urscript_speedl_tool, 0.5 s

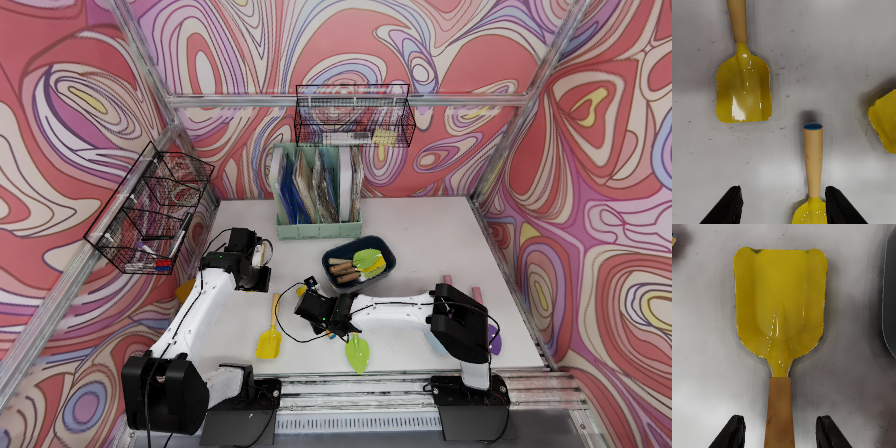R -47 822 334, -24 86 46, 86 -3 50, 40. L -234 732 389, 0 94 34, 100 2 -6, 48. Camera 880, 0 77 64, 100 0 0

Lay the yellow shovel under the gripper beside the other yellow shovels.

speedl(in_tool([0.052, 0.285, -0.081, -0.19, -0.14, 0.25]), a=5) # right
rq_move(150) # right
speedl(in_tool([0.002, 0.120, 0.039, -0.25, -0.18, 1.53]), a=5) # left
rq_move(128) # left
